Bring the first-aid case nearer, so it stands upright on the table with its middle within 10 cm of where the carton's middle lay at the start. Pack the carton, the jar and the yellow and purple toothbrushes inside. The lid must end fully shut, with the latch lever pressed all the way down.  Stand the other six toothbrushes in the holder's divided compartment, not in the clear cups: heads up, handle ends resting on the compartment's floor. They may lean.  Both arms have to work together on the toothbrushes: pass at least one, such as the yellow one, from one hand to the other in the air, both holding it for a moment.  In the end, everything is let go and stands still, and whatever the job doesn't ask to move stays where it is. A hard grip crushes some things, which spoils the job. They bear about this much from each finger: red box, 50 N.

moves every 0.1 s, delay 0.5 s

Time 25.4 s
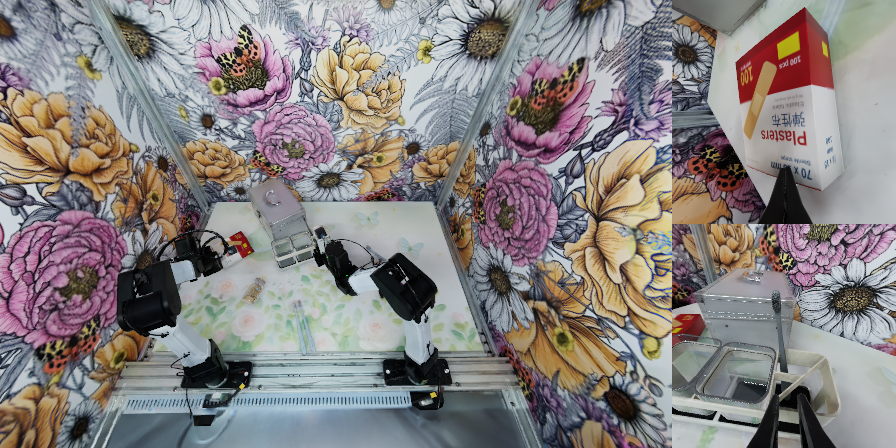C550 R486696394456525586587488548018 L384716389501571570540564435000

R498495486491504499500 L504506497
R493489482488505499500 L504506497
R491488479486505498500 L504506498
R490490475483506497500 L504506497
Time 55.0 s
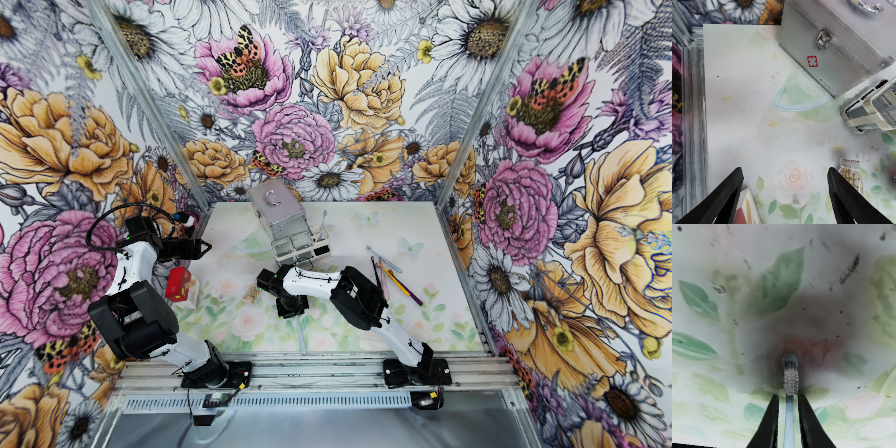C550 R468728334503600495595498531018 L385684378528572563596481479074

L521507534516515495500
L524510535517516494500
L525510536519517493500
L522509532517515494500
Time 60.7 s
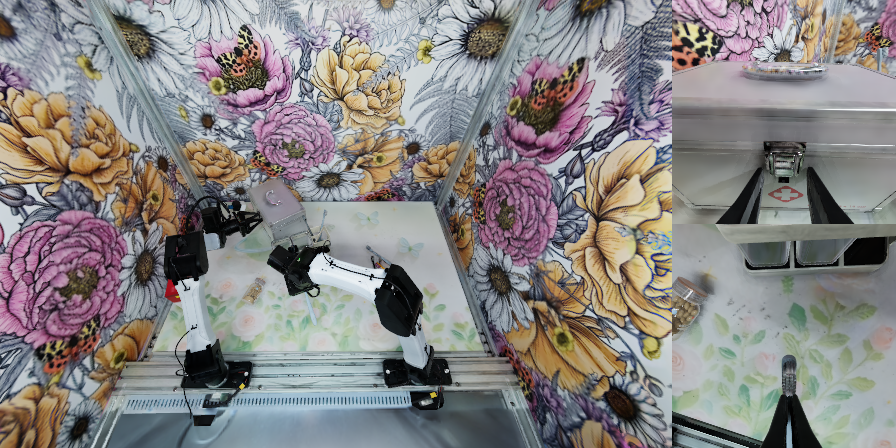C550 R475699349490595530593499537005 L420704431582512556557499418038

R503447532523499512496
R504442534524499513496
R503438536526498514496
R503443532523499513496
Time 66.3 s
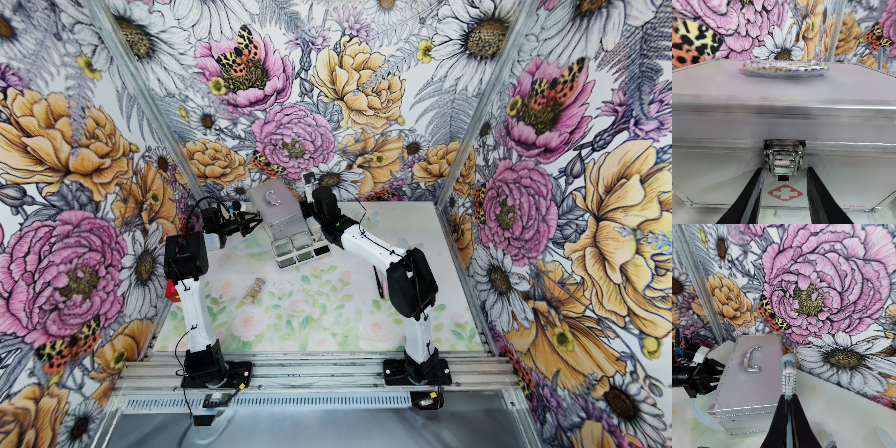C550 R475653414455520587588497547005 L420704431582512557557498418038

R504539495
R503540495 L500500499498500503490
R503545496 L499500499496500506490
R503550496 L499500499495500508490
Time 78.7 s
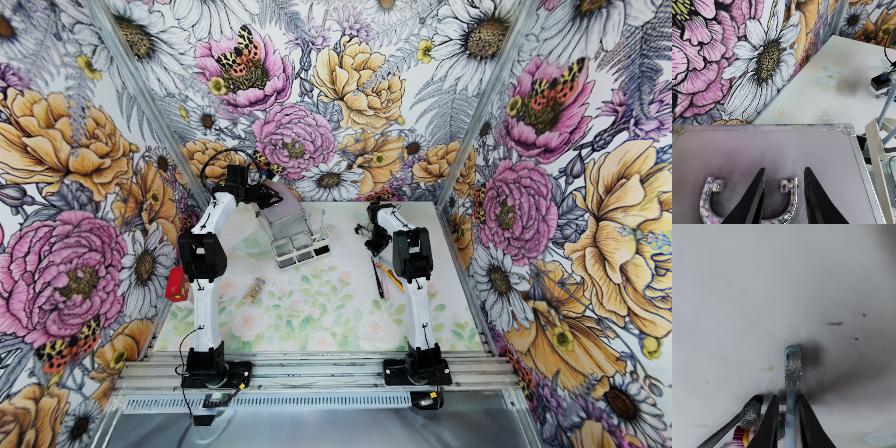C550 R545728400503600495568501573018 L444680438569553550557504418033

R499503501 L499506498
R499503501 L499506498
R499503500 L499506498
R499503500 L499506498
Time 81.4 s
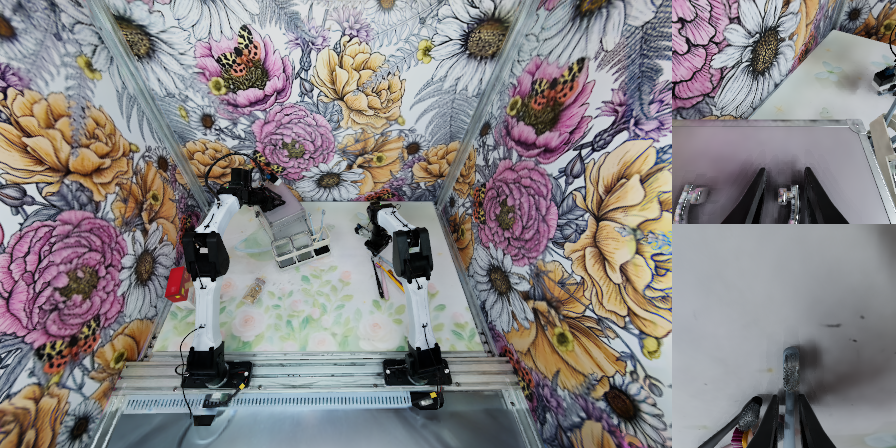C550 R545728400503600496568501573018 L446686438569554548556501417033

R499487497 L490503497499496501490
R499472497 L482502494499493500490
R499460497 L477502491499492501490
R494447497505501504494 L469502488498489501490
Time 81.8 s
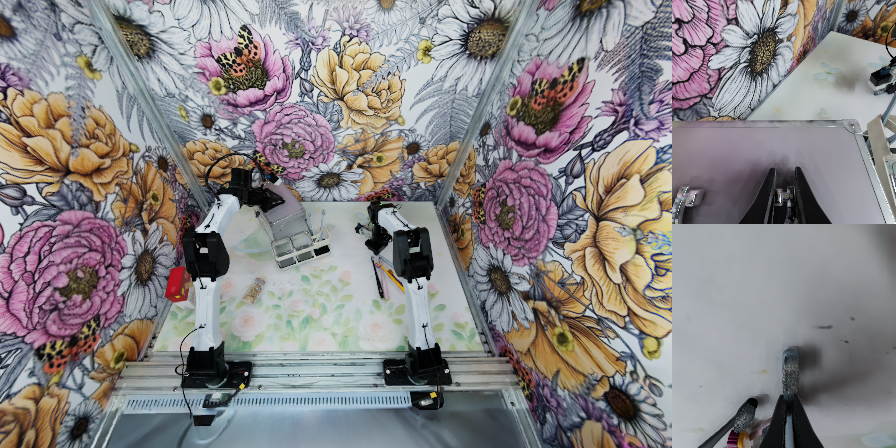C550 R546728401503600497569500573007 L446686438570554547556500417017

R488439496510502507494 L461502488498486501490
R487441494512503508494 L460502489498485501490
R481433497518504510494 L456502490497482501490
R475432500523505513494 L453502491497479501490
R471433499526505515494 L452503489497476501490
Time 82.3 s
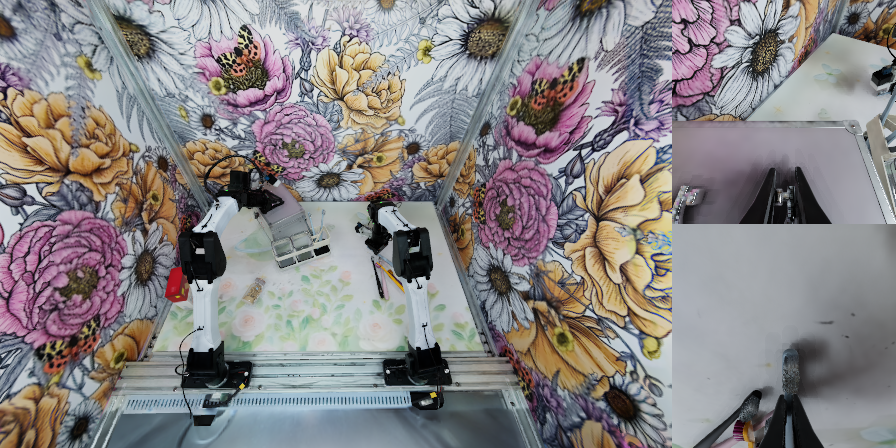C550 R545725400503600495569502573007 L445685436569552549558500418017

R469433502528506516494 L451503489497475501490
R469432505529507517494 L453503490495474502490
R469431507530507518494 L455503491494474502490
R469431507530507518494 L456503490493473503490
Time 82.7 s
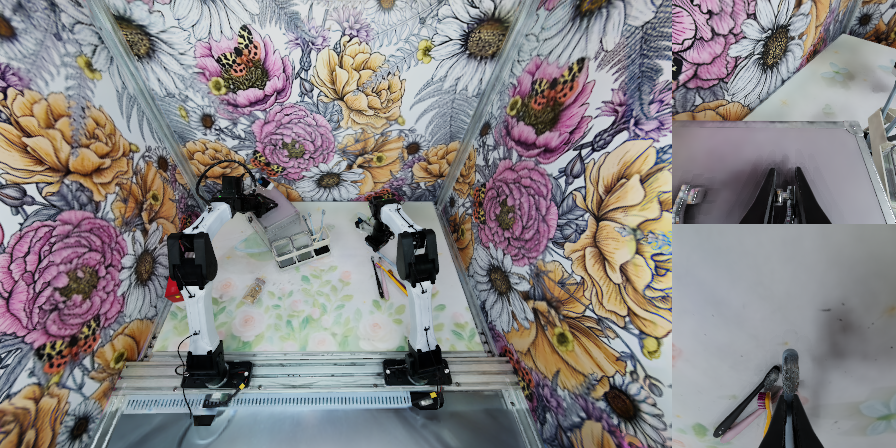C550 R543716397496600500571503570007 L438685432565552556565501424017

R469430506530507518494 L455503489493472503490
R469428506531507519494 L453503488492471504490
R469427506531507519494 L453503487491471504490
R470426506531508519494 L452503487491470504490
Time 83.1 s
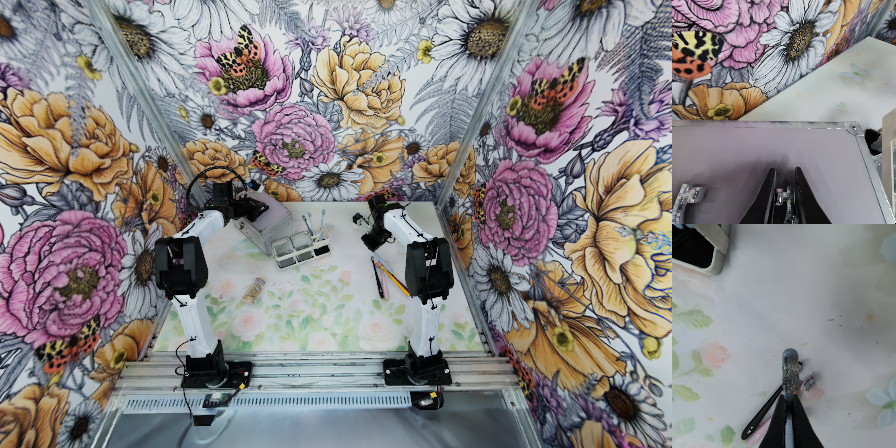C550 R535705393483597518574500567007 L430685429554552566577501436017

R470424506532508520494 L452502486491470504490
R472423505532509520494 L452503485491470504490
R475421505532509520494 L453502484491470503490
R476418505533510520494 L454502483491470503490
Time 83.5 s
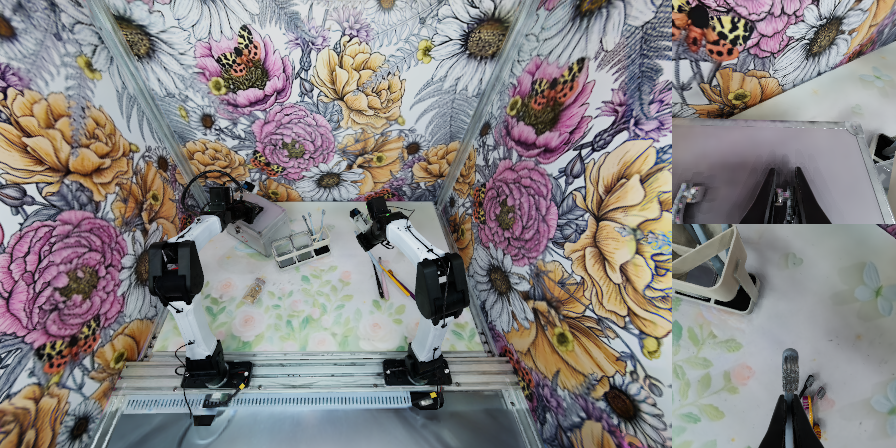C550 R527696392473589536578498563007 L425685427544554572586500448017

R485429507527509516494 L461502484492475503490
R486428505527509517494 L461502483492475503490
R487426504528510518494 L462502481492475503490
R483421499530510520494 L461502479492473503490
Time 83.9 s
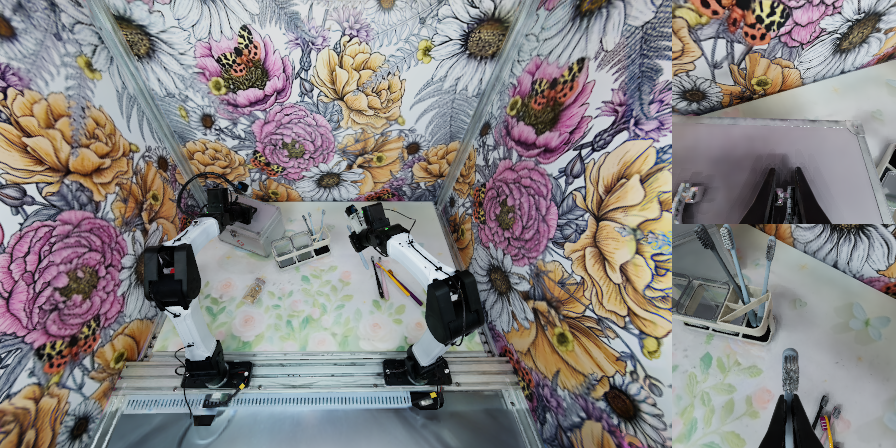C550 R517684389462574556581498558007 L418686425528558577595498467017

R488427499527508517494 L465502481493477503490
R488422504528509518494 L468501481491479503490
R488421506529510520494 L471501482489482502490
R482426515527510519494 L475499484486485502490
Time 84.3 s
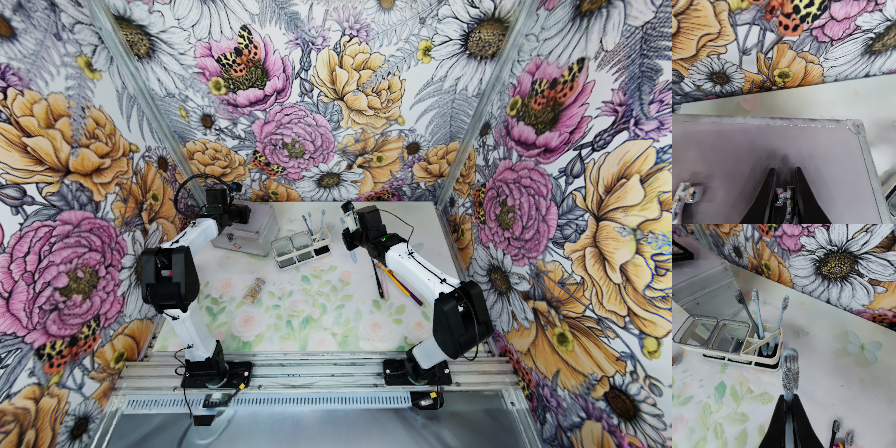C550 R510676390457560567584499555007 L413686424516561578598497482017

R479434525525509518494 L478497487485488502490
R487445526519508515494 L481496490488491502490
R490449531517507513494 L483494492488492502490
R492445530516505512494 L484492493489493502490
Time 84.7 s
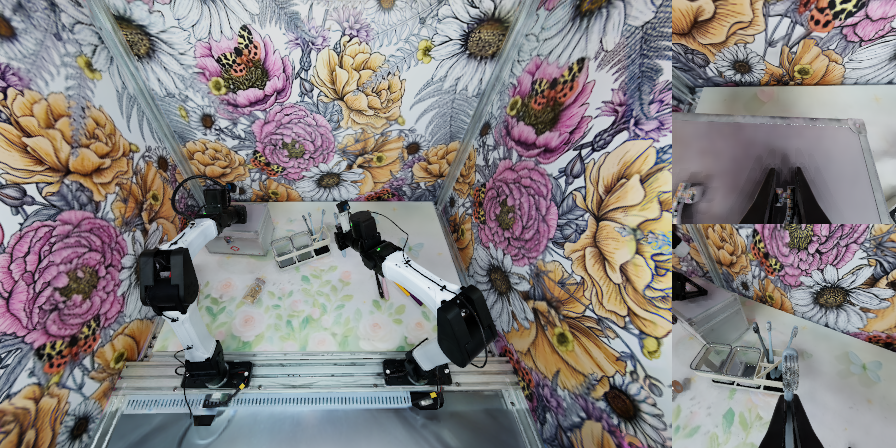C550 R503667389454542578586499551007 L407686422503564577600497499017

R493443527515505511494 L484492493490494502490
R494448524513504510494 L486491492491494502490
R497452521512504509494 L488490492492495501490
R498453520512504509494 L488490492492495501490
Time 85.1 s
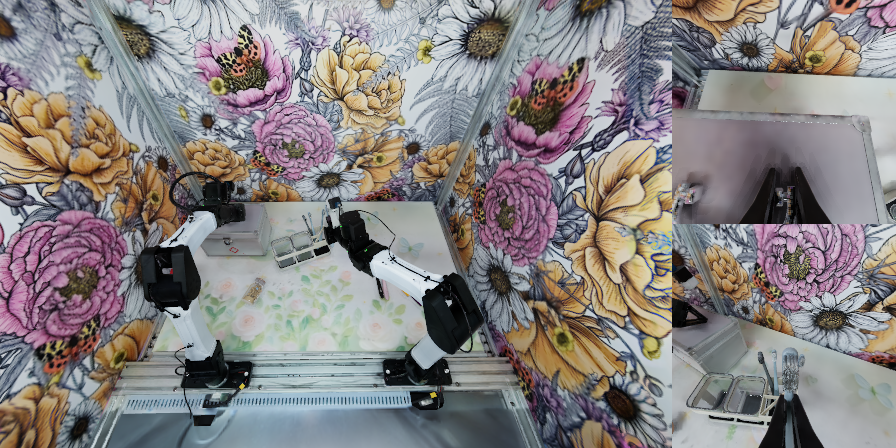C550 R495664396455530584588500547007 L405687421499573569600497505017

R500454518511504508494 L489490491493496500490
R501453514511503508494 L489490491494496500490
R502451511511503508494 L490491491495496500490
R503452507511503508494 L490489492493496500490
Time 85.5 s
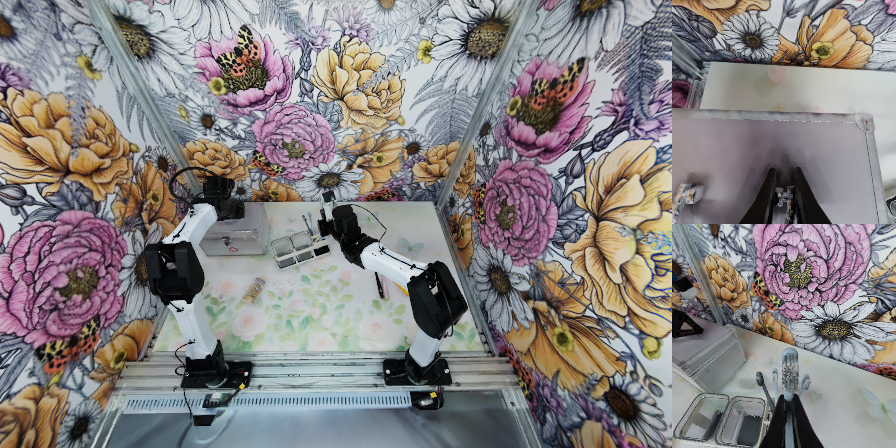C550 R489663403455526585588500547007 L404686422497578562600499507017

R504453504511503508494 L490488494490496499490
R505453503511503508494 L490487495487496499490
R505452502511503508494 L490487495486497499490
R505452502511503508494 L491489491490497499490
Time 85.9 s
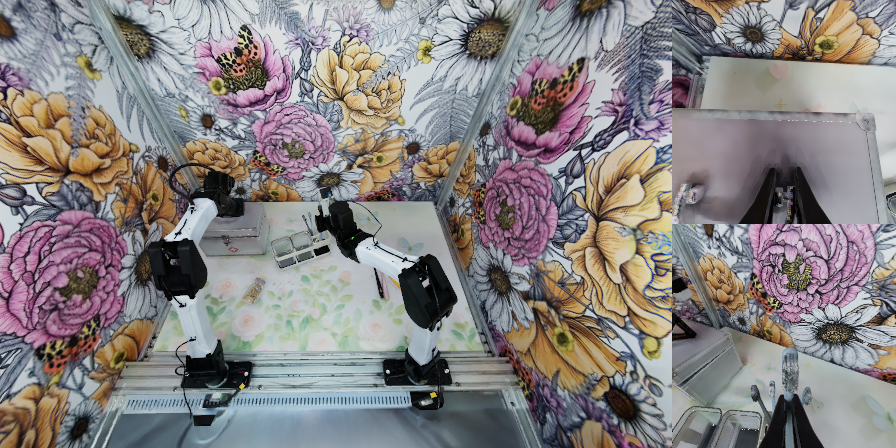C550 R487664408455525586589500546007 L403686422496582558600499508017

R505453502510503508494 L492491487494497499490
R505456501510502507494 L492491485499498499490
R505464500508502506494 L492491487504498499490
R506475498505502504494 L492490488507498500490
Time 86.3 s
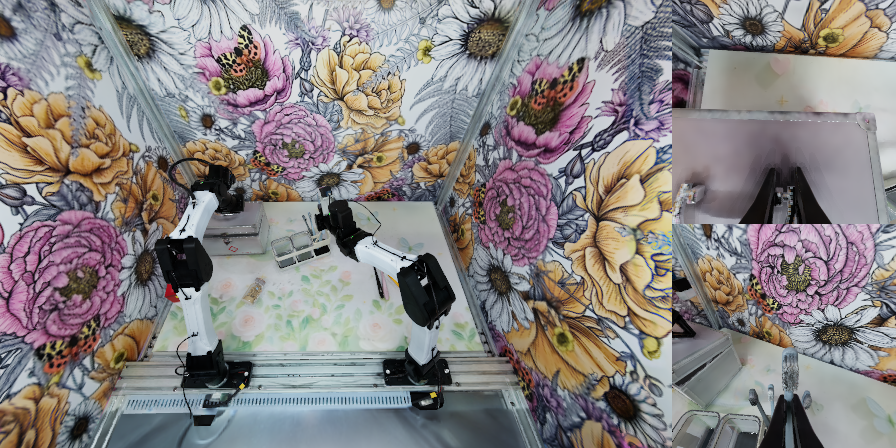C550 R487664409455525586589500546007 L403685424496587550600500509017

R504483498503501502494 L492490491509498500490
R502491498 L492488493510498500490
L492486494511498500490
R500504500 L492485495508498500490
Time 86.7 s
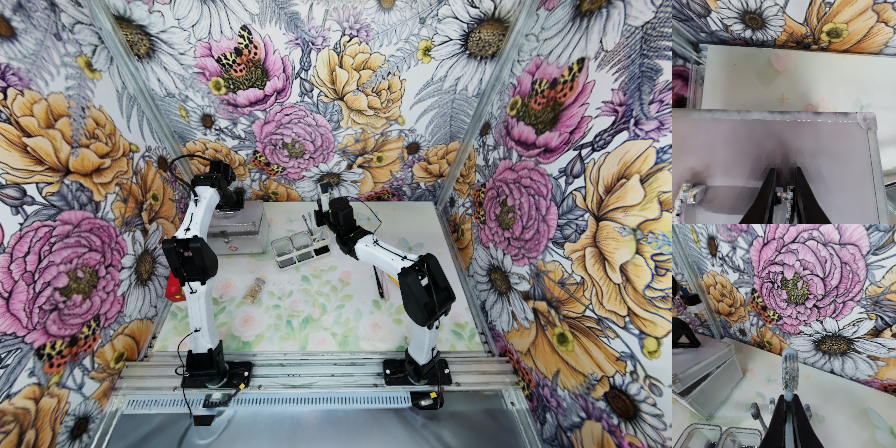C550 R487658411455518587589502545007 L403684425495588547600500509017

R500505500 L492484495506498500490
R500505500 L492483496504498499490
R500505500 L492483496504498499490
R500505500 L492484496503498499490
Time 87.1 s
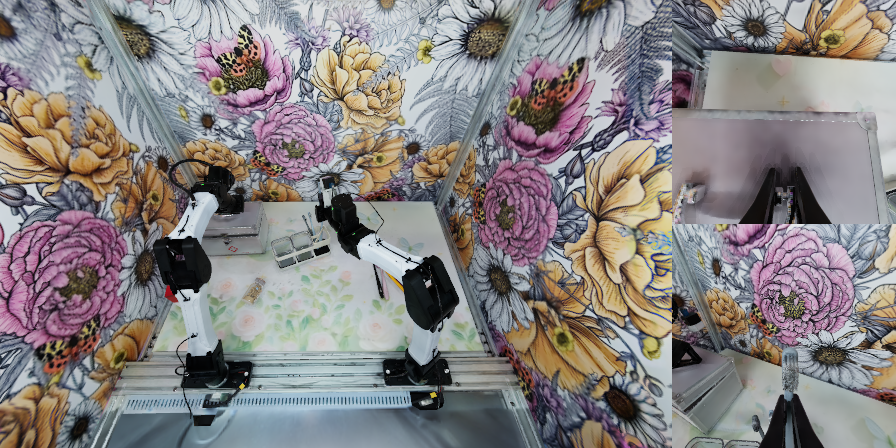C550 R488651410456512589590503544007 L403685423495584553600500509017

R499505500 L492483496503498499490
R499505500 L493484496503498499490
R499505499 L493484496503498499490
R499504499 L495484497503498500490
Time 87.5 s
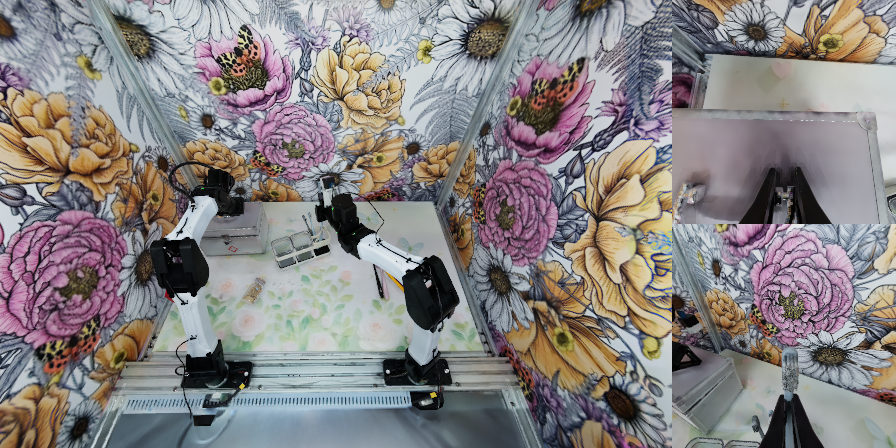C550 R488651410456512589590503544007 L403686423495583556600500509017

R499504500 L498485499503499500490
R499503500 L502485502504500500490
R499503500 L504486504505501500490
R499502500 L504486505505501500490
R499502500 L504487505505501500490
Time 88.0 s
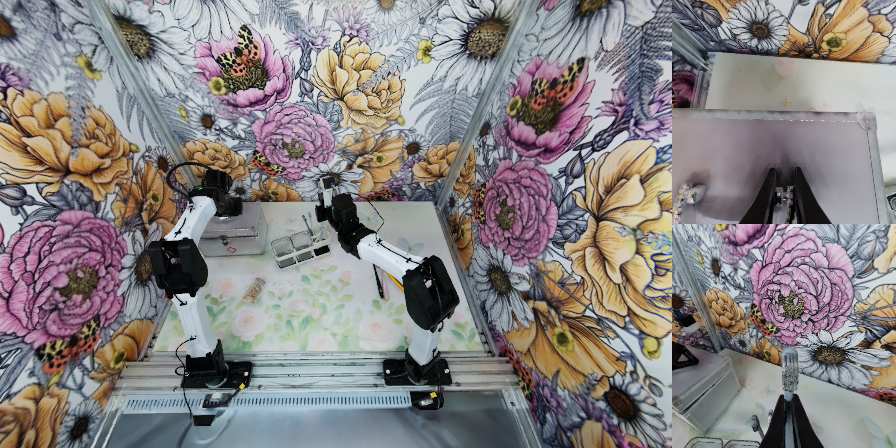C550 R488651410456513589590503544007 L401686422494583556599500510017

R499502500 L504487506505501500490
R500502500 L504488506505501500490
L503488507505501501490
L503488507505501500490
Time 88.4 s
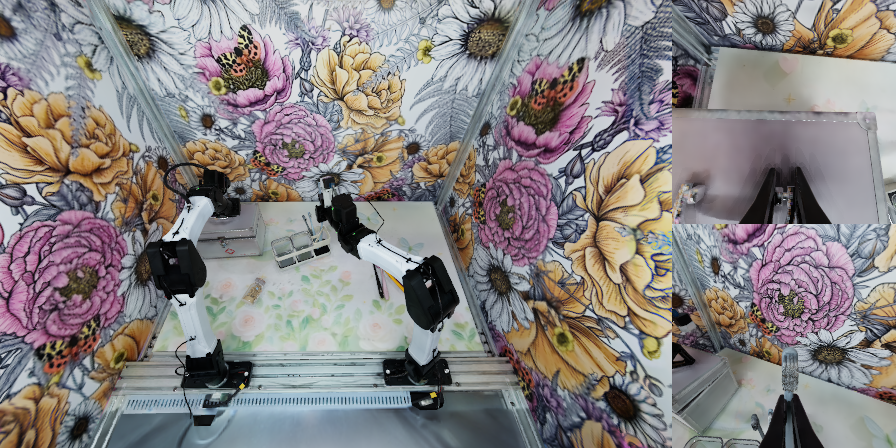C550 R488652410456513589590503544007 L400686420494584554599500512017

L503488506505501500490
L502489506505500500490
L502489506505500500490
L501489506505500501490
L501490506505500501490
L501490506504501501490
L501490507504501501490
L500490507504501501490
L500490507504501501490
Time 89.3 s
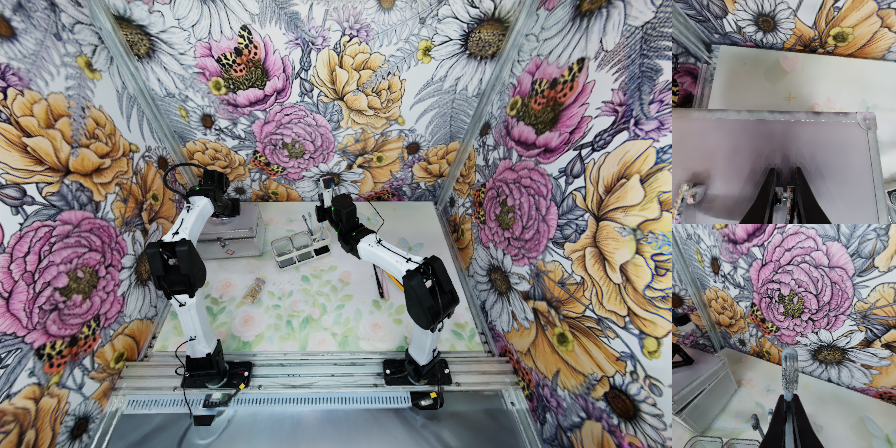C550 R488652410456513589590503544007 L399685420493584554599500512017

L500490507504501501490
L500490507504501501490
L500491507504501501490
L500491507504501501490
L500491506504501501490
L499492506504501501490
L499494505503500500490
L499495504
L499496503
L498497502
